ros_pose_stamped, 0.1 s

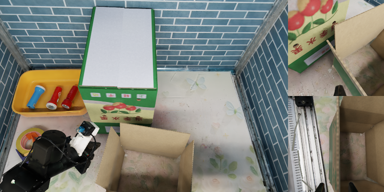R 40 -73 292, 29 51 -81, 96 -16 25, 30. L 227 124 278, 53 -61 -59, -70 -71 10, 0. Camera -5 5 963, 52 -5 -85, -2 -100 4
right_pose: {position: {x: 0.0398, y: -0.0735, z: 0.2924}, orientation: {x: -0.701, y: -0.643, z: -0.294, w: 0.094}}
right_gripper: {position: 0.0295}
left_pose: {position: {x: 0.2265, y: 0.1243, z: 0.2784}, orientation: {x: 0.833, y: -0.318, z: 0.400, w: 0.213}}
left_gripper: {position: 0.0000}

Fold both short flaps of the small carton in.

right_pose: {position: {x: 0.0599, y: -0.1121, z: 0.3258}, orientation: {x: -0.711, y: -0.623, z: -0.307, w: 0.112}}
right_gripper: {position: 0.0238}
left_pose: {position: {x: 0.2389, y: 0.1145, z: 0.2552}, orientation: {x: 0.757, y: -0.412, z: 0.453, w: 0.228}}
